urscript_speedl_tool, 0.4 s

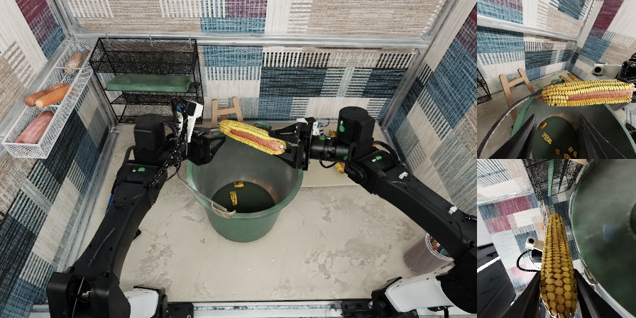R 94 531 469, -95 17 28, 10 97 -24, 47. L -60 551 508, 73 24 65, 69 -25 -68, 59. Camera 885, 1 79 62, 100 -1 0

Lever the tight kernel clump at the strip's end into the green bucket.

speedl(in_tool([0.000, 0.000, 0.000, 0.00, 0.00, 0.00]), a=5) # right
rq_move(248) # right
speedl(in_tool([0.013, -0.001, 0.014, 0.02, 0.07, 0.13]), a=5) # left
rq_move(93) # left
